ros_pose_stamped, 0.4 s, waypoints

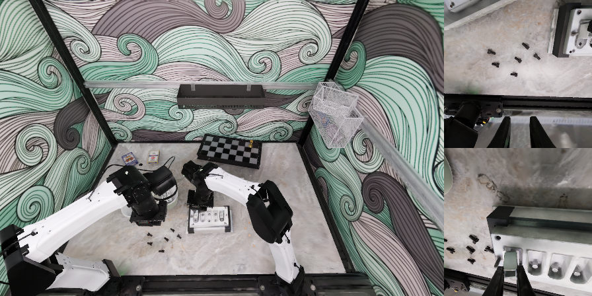R 255 30 92, -8 25 -97, -1 -97 -25, 14. L 156 152 200, 1 0 -100, 4 -100 0, 21. Camera -123 -65 854, 69 -1 -72, 0 -100 1
right_pose: {position: {x: 0.2545, y: 0.0303, z: 0.0919}, orientation: {x: -0.991, y: -0.002, z: 0.042, w: 0.124}}
right_gripper: {position: 0.0140}
left_pose: {position: {x: 0.1560, y: 0.1524, z: 0.1999}, orientation: {x: -1.000, y: -0.021, z: -0.005, w: 0.001}}
left_gripper: {position: 0.0207}

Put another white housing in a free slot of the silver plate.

right_pose: {position: {x: 0.2626, y: 0.0237, z: 0.0922}, orientation: {x: -0.992, y: 0.000, z: 0.036, w: 0.124}}
right_gripper: {position: 0.0000}
left_pose: {position: {x: 0.1560, y: 0.1524, z: 0.2000}, orientation: {x: -1.000, y: -0.021, z: -0.006, w: 0.000}}
left_gripper: {position: 0.0200}
